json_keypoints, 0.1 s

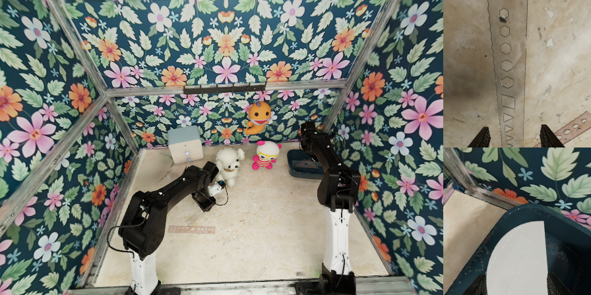R 555 -465 106, 28 -61 -74, -92 -40 -1, 55. L 324 122 48, 0 -1 -100, -79 -62 1, 47. Camera -47 37 824, 69 0 -73, -3 -100 -3
{"right": {"points": [521.9, -391.7, 194.9, 589.7, -450.5, 106.8, 521.0, -480.3, 105.7]}, "left": {"points": [323.9, 123.1, 168.1, 297.3, 101.6, 48.3, 350.0, 142.8, 47.9]}}

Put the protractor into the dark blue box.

{"right": {"points": [522.7, -393.0, 160.5, 568.0, -459.8, 70.1, 536.5, -472.9, 70.4]}, "left": {"points": [323.9, 123.1, 168.1, 297.1, 101.5, 48.3, 350.2, 143.0, 47.9]}}
